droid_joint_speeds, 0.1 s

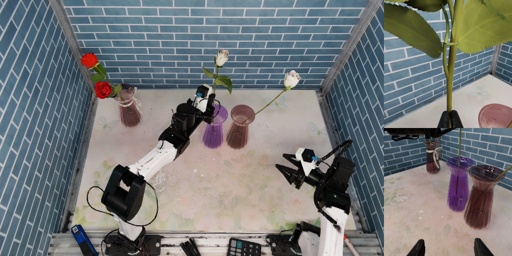R joints -22 39 34 -26 -70 -30, 225 -227 250, 62 76 -18, 77 -63 -1, 46. L joints -32 96 71 23 2 0, 451 15 324, 82 -57 -3, -57 -82 -1, 3. Camera -224 94 1158, 54 0 -84, 0 -100 0

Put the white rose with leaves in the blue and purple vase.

[0.00, 0.00, 0.00, 0.00, 0.00, 0.00, 0.50, 0.06, 0.09, -0.20, 0.32, 0.06, -0.20, 1.00]
